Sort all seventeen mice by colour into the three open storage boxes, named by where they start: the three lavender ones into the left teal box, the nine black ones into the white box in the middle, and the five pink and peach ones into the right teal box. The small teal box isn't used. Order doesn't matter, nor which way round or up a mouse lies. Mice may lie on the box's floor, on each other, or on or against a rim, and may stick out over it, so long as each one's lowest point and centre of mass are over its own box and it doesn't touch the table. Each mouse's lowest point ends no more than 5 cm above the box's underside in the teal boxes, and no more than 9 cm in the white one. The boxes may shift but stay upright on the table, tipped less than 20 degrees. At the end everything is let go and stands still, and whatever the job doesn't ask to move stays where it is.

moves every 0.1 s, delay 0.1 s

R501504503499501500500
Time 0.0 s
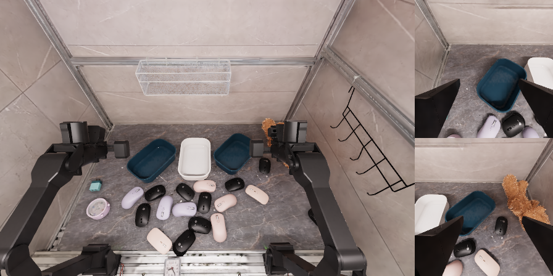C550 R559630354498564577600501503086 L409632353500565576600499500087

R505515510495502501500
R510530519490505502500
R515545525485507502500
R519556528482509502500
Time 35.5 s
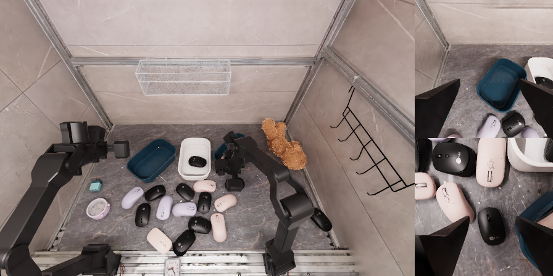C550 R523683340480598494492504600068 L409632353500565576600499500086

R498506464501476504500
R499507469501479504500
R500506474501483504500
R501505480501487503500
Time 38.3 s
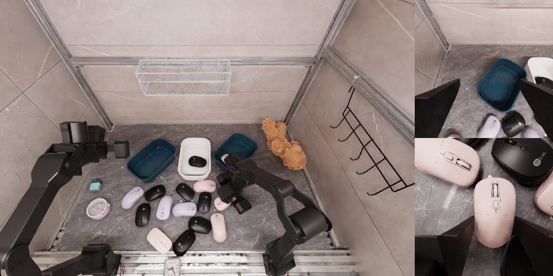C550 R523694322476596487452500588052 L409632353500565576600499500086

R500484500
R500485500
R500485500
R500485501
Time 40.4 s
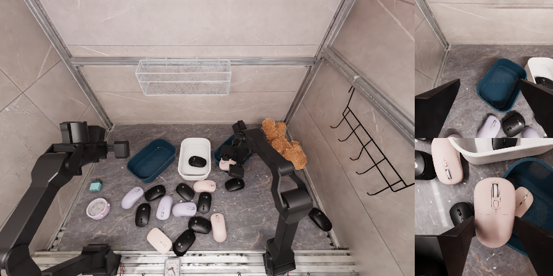C550 R531678361480597513524493597051 L409632353500565576600499500086

R530494557506535503490
R531495552506533503490
R530495546505530503490
R527496538504526504490
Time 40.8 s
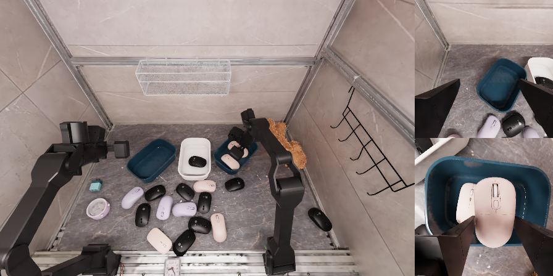C550 R542676383487595528566487574051 L409632353500565576600499500086

R524496531504522503490
R519499522503516502490
R512499513502510501490
R505500505501504501490
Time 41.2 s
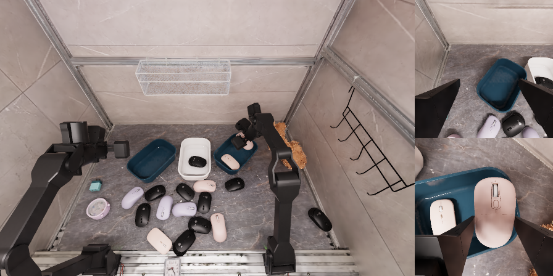C550 R550675394493593535584487552051 L409632353500565576600499500086

hold
hold
hold
hold
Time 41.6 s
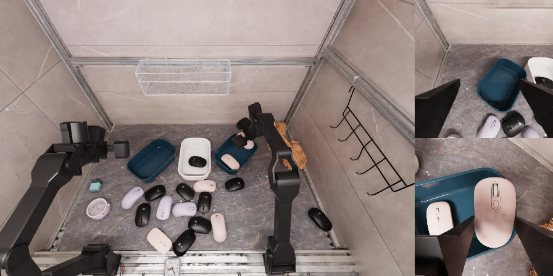C550 R551675395493593536585487551051 L409632353500565576600499500086

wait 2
R499520502498500500490
R499559502493500499490
R500572500492500499490
R501545498495500499490
R500510500
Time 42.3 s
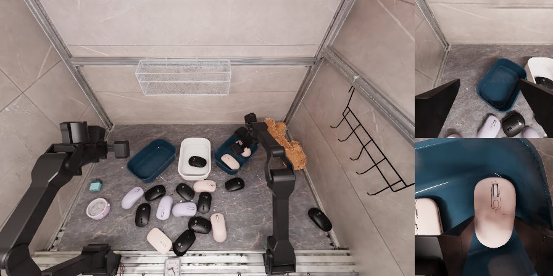C550 R551694395493596529585490552051 L409632353500565576600499500086

hold
hold
hold
hold
R500500500499500500518
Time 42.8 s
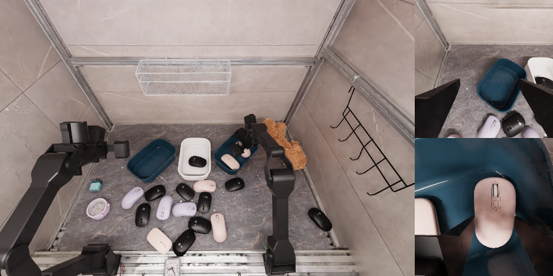C550 R551695395493595529585490552052 L409632353500565576600499500086

R501500500500500500518
R500494499500500500513
R500489499
R500484500
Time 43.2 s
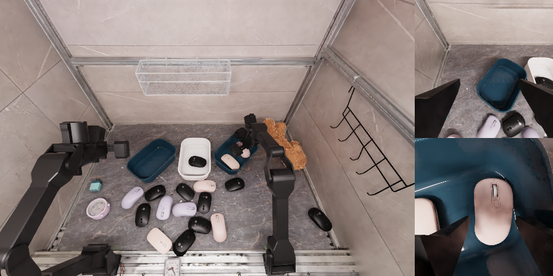C550 R551694395493596529585490552067 L409632353500565576600499500086

R500483500
R500485500
R500488500
R500488500
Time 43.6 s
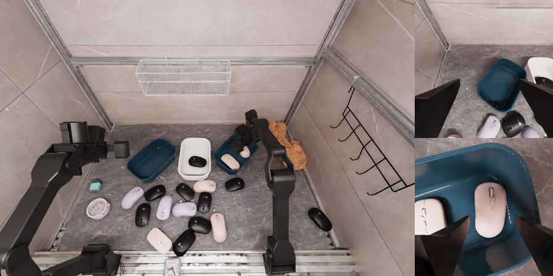C550 R551688395493596529585490552067 L409632353500565576600499500086

R500486500
R500484500
R500484500
R500485499
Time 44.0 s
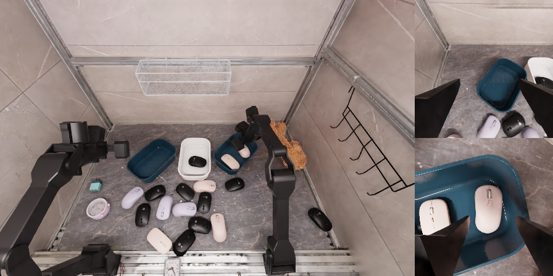C550 R551683395493595529585490552067 L409632353500565576600499500086

R500488499
R500495500
hold
hold
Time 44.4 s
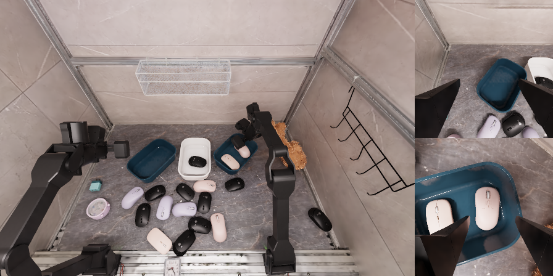C550 R551679395493595529585490552067 L409632353500565576600499500086

hold
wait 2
R496500499
R482500496499499501500
R464501492498497501500
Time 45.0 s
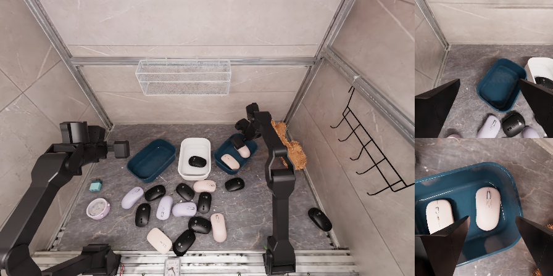C550 R549679395493596529585490552067 L409632353500565576600499500086

R447502486497496502500
R432502479496495502500
R421503470494494502500
R414504460494493501500
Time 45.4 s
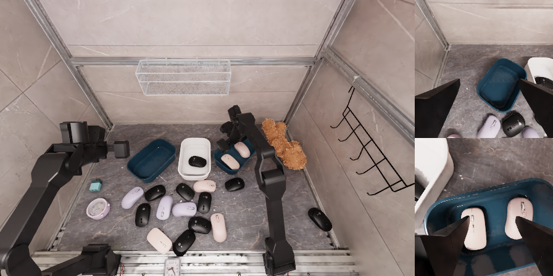C550 R527680388490597524582494557067 L409632353500565576600499500086

R410504449493493501500
R410505438492493500500
R411503428493492500500
R417503419493491498500
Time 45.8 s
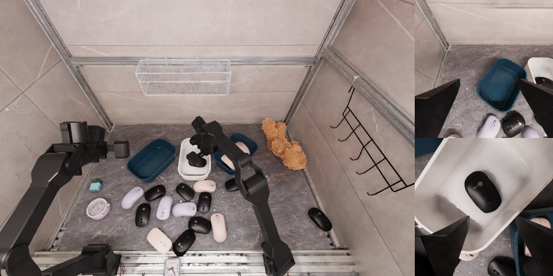C550 R491681366488598514576500565067 L409632353500565576600499500086

R426504412493491497500
R437503407494492496500
R448503406495493496500
R459502408496493496500
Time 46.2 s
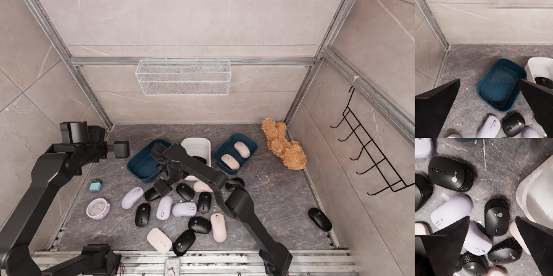C550 R463682331491599504567503574067 L409632353500565576600499500086

R470501414496493496500
R479501421497494495500
R486501432499495496500
R491500444499496497500
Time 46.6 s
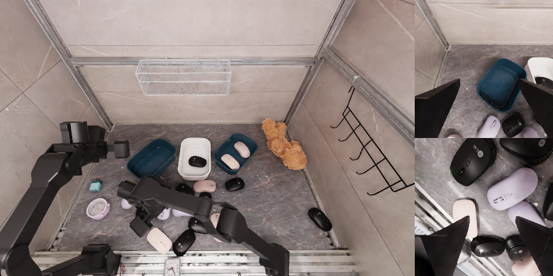C550 R452682298497600500561502580067 L409632353500565576600499500086

R497501461499498497500
R499500477
R500500491
hold
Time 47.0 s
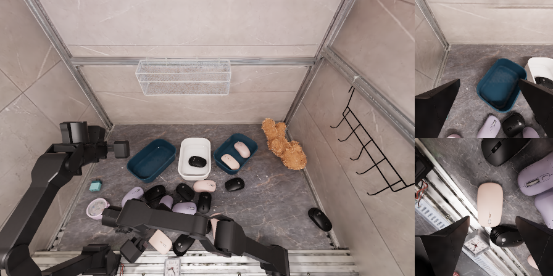C550 R450682283500600499558501581067 L409632353500565576600499500086

hold
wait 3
R499511501
R497535501
R498554501
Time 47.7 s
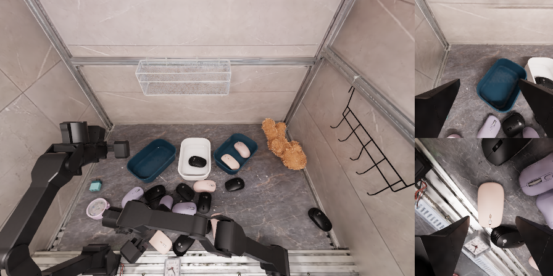C550 R450685283499600499558501581067 L409632353500565576600499500086

R500549500
R501524500
R499504500
hold
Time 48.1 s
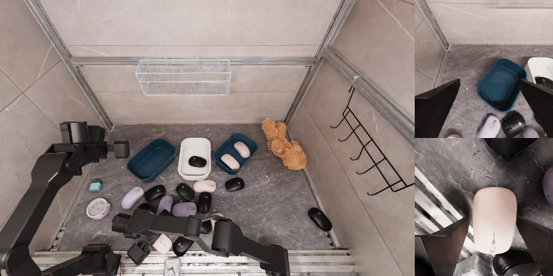C550 R450700284500600499558501581067 L409632353500565576600499500086

hold
hold
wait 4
R500500500500500500475
R501500500500500500475
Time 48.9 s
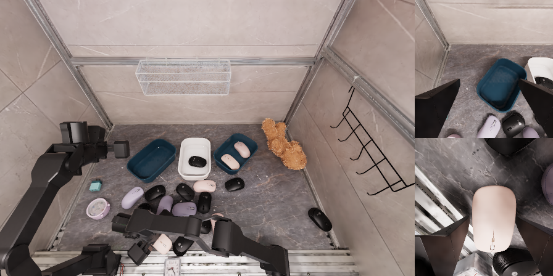C550 R450699284500600499558501581062 L409632353500565576600499500086

R500500500500500500487
R501500500500500500492
R500493500500500500492
R501488499500500499492
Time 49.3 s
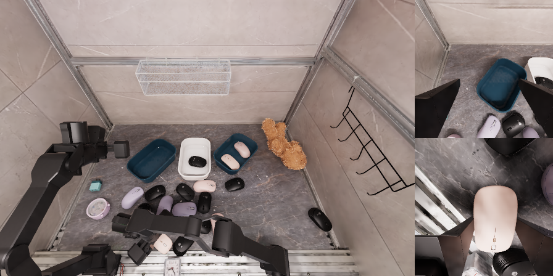C550 R450699284500600499558501581051 L409632353500565576600499500086

R500485500
R500485500
R500485500
R500485500
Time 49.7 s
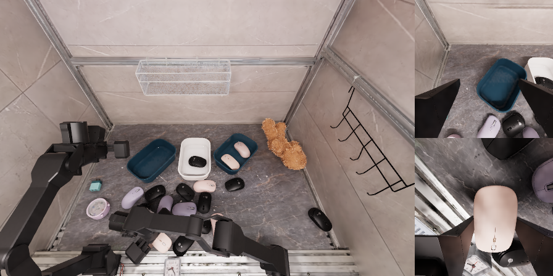C550 R450694284500600499558500581051 L409632353500565576600499500086

R500485500
R500485499
R500491500
R500496500
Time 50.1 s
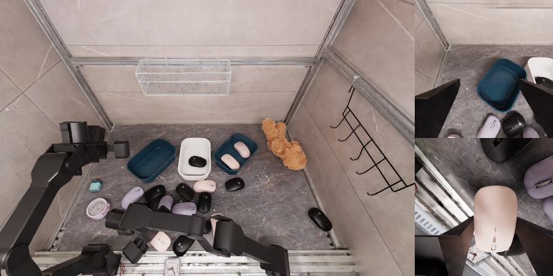C550 R450688284500600499558500581051 L409632353500565576600499500086

hold
hold
R501500505
R502498519501500501490
R506496539501501502490
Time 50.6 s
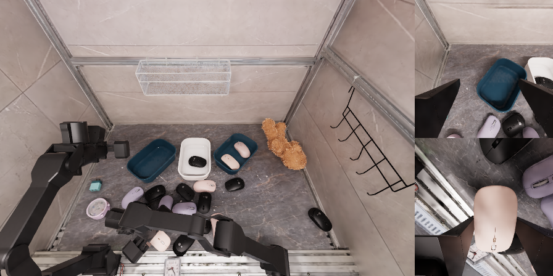C550 R451687285500600499559500581051 L409632353500565576600499500086

R511493559502501502490
R519492575504502502490
R528490585504502502490
R541489594505502502490
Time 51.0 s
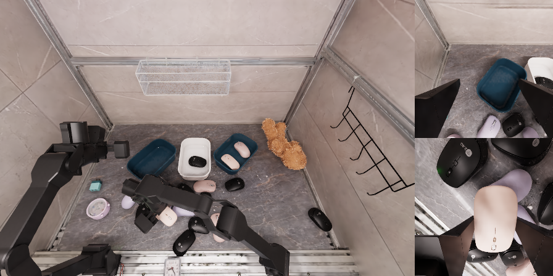C550 R456685309498600502560500580051 L409632353500565576600499500086

R553488597506502501490
R566488597506503500490
R576487592506503499490
R586487584506503498490
